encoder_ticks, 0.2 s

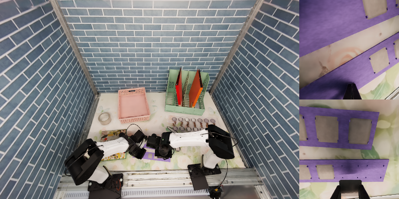R joints 68 95 57 -52 0 80, 103 -52 44, 0 -1 -100, -21 -98 1, 23. L joints -49 85 35 -28 18 -17, 125 82 16, -10 -34 -93, -56 -76 34, 0. Camera -139 68 891, 66 -8 -75, -11 -99 1
2823,3128,2701,1457,2052,2961,23,1485,3011,2451,1724,2247,1860,0

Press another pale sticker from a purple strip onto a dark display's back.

2818,3131,2704,1459,2051,2957,18,1483,2981,2497,1639,2227,1858,0
